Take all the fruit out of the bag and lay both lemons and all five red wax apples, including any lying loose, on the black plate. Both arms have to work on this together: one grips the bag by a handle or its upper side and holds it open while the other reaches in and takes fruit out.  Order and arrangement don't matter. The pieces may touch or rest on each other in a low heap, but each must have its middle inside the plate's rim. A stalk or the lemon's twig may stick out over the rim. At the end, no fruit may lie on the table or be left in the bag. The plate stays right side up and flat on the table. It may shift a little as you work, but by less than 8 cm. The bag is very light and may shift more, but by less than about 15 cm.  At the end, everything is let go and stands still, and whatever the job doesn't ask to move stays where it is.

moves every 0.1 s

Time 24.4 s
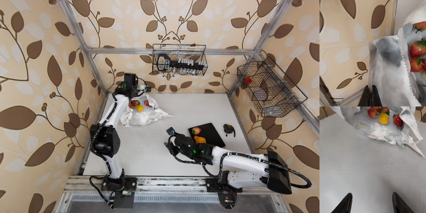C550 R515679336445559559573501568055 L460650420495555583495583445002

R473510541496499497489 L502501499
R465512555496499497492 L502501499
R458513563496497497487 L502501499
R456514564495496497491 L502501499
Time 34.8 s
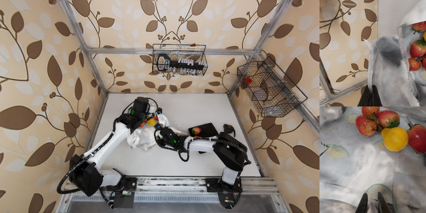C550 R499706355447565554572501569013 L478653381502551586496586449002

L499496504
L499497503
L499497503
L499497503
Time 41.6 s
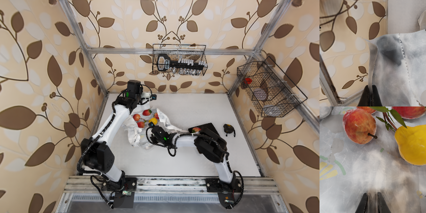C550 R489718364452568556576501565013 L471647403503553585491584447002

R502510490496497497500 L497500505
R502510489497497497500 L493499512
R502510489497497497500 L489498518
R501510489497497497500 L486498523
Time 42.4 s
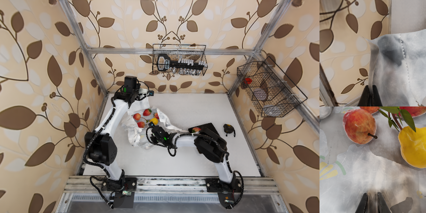C550 R489718364452568556576501565013 L467647411506554584490584447002

R501510489497497497500 L482501521
R501510489497497497500 L482501520500497501498
R502510489497497497500 L485499514500497501498
R502510489497497497500 L487497508501496501498
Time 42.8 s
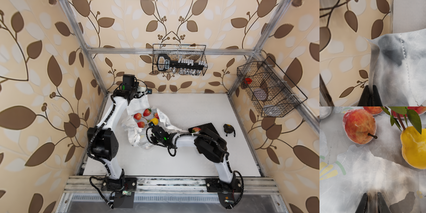C550 R489718364452568556576501565013 L465649417507554584490584446002

R501510489497497497500 L489495504501496502498
R501510489496497497500 L490495503501496502498
R502510489496497497500 L490495502501496502498
R502510489497497497500 L490495502501496502498
R501510489497497497500 L490495502501496502498
R501510489497497497500 L490495502501496501498
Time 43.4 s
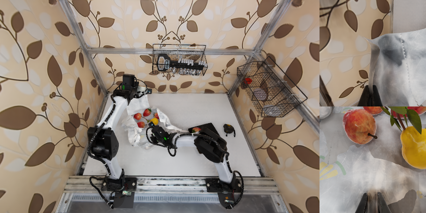C550 R489718364452568556576501565013 L465650417507555583490584446002

R502510489496497497500 L491495501501497501498
R501510489496497497500 L493495501501497501498
R501510489496497497500 L494494500
R502510489497497497500 L495495500
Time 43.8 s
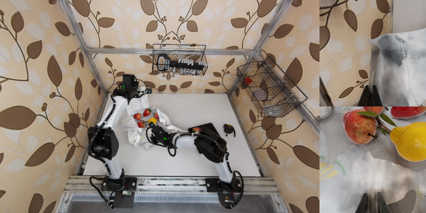C550 R489718364452568556576501565013 L464650418507555583491583446002

R502510490497497497500 L494495500
R501510489497497497500 L496495500
R502510489496497497500 L496495500
R501510489496497497500 L497495500
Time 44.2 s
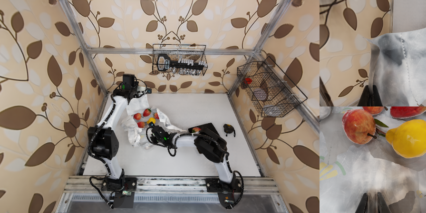C550 R489718364452568556576501565013 L464650418506555583491583445002

R502510489496497497500 L498495500
R502510489497497497500 L499495500
R502510489497497497500 L499495500
R502510489496497497500 L500495500
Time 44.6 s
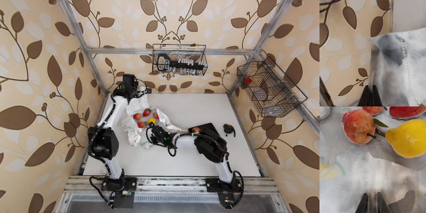C550 R489718364452568556576501565013 L463650418505555583491583445002

R502510489496497497500 L500495500
R502510489496497497500 L500495500
R501510489497497497500 L500495500
R502510489497497497500 L500495500
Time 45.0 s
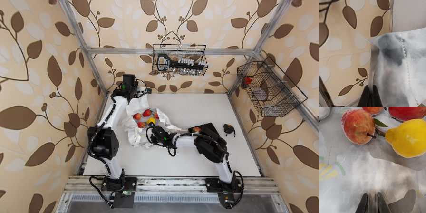C550 R489718364452568556576501565013 L463650418504555583491583445002

R502510489496497497500 L500495500
R502510489496497497500 L501495500
R502510489496497497500 L501496500
R501502491498494493505 L501495500
R501494493499490488505 L501496500
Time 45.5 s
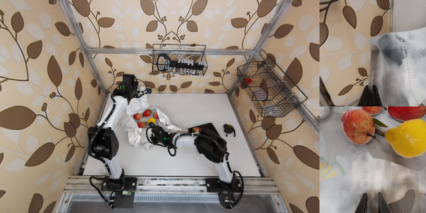C550 R489718365452568556576501565013 L463650418504555583491583445002

R501485496500485483511 L501496500
R499476498501482481508 L501496501
R498469502503479480513 L502495501
R495463507506477480509 L502496501
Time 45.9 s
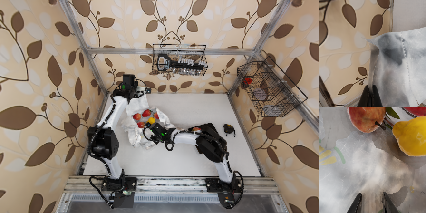C550 R492717363463581546564486576030 L462650418503555583491583445002

R492459517509474481514 L502496500
R489456523512473481509 L503497500
R492456529514472480514 L503500499
R496457534515471478510 L503505496497503501498
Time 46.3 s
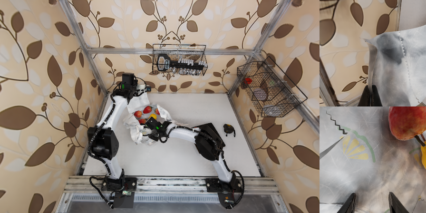C550 R490713364472588537534473590047 L462646419503551586494586449002

R498457540516471477514 L502509495496503502498
R499457542517471476509 L502510495496503502498
R499462544517472477511 L502510495496503502498
R500467544517473477507 L501510495496502503498
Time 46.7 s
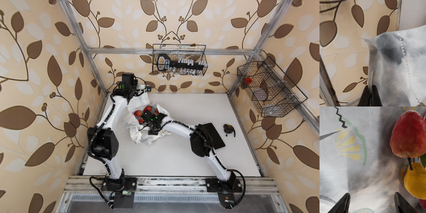C550 R489710372483592535498464593063 L463646419504551586493586449002

R501470540516478482506 L500511496496502503498
R503472535515483487500 L499510497496501502498
R503469527513490493500 L500509497497500501498
R499465525513495499500 L499508498
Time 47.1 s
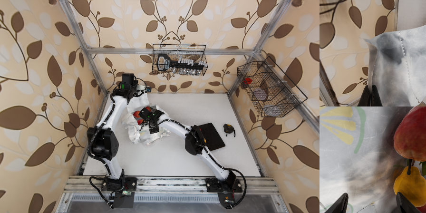C550 R490712376493594534475465590067 L463647418505552585491585448002

R495463524513498504500 L499507498
R494464524513500506500 L499507499
R493464524513501507500 L500507499
R493464524513501507500 L500506500
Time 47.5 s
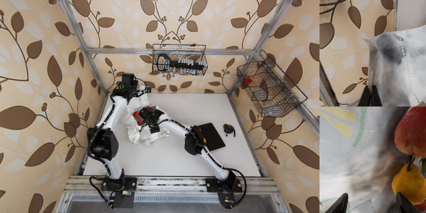C550 R491712376495594535472466590067 L463647418505552585490585448002

R491465523512501508500 L500506500
R491469519510501508500 L499506500
R492475512508501507500 L499505500
R494481506505500505500 L499505500
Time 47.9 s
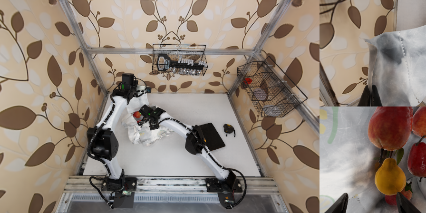C550 R490706382491590543475456586067 L463647418505552585490585448002

R496486501503500504500 L500505500
R499495499 L500505500
R501504497 L500505500
R501508497 L499505500
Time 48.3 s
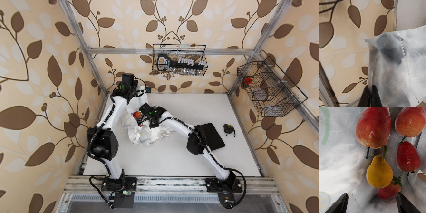C550 R489701383488588546476452585067 L463647418504552585491585448002

R501508498 L500505500
R500505499 L500504500
R500505499 L501504500
R500505498 L500504500
R500505499 L501504500
R501505499 L501504500
R501505499 L501504500
R501504499 L500504500
R501504499 L500504500
R501504499 L501503500
R501504499 L501503500
R501504499 L501503500
R501504499 L500503500
R500504499 L501503500
R500504499 L501503500
R500503500 L501503500
R500503500 L500503500
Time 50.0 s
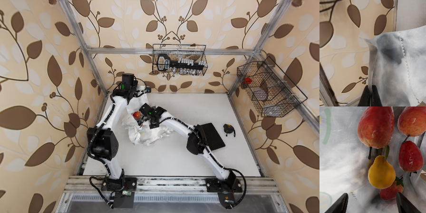C550 R489702383489588545476453585067 L463647418504553585491585448002

L500503500
L500503500
L501503500
L501503500
R499500509503498501506 L501502500
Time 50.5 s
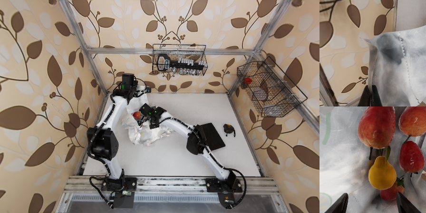C550 R489703383489589545476454585068 L463647418504553585491585448002

R499501518505497503506
R496505521506496503500 L501502500
R495504524507496504500
R492497519506496505500
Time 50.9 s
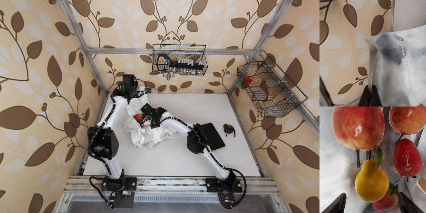C550 R490707387488588547475452584072 L463650418504556583493583445002

R492498511504497504500 L500494501
R492496508504497503500 L500487501504502502498
R492495507504498503500 L500487501504502502498
R492495507504498503500 L500487501504502502498
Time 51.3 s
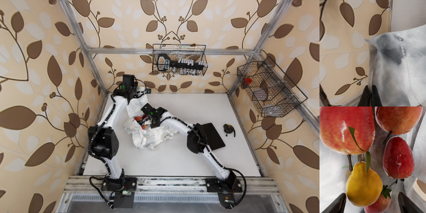C550 R490707387487587547474451583072 L462651418503556583493582444002

R493495507504498503500 L501488501504502502498
R493495507503498503500 L501488501504502502498
R495495506503499503500 L501488500503502501498
R496494505502500502500 L501488500503501501498
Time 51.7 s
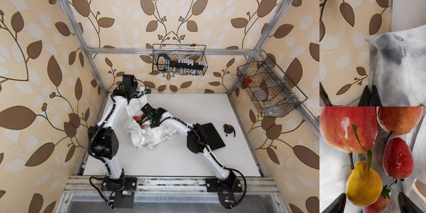C550 R488707388485587548473450582072 L462651418503556583492583444002

R498494504 L501489500503501500498
R499494503 L502489500503501500498
R500494503 L501490500
R500494502 L501490500
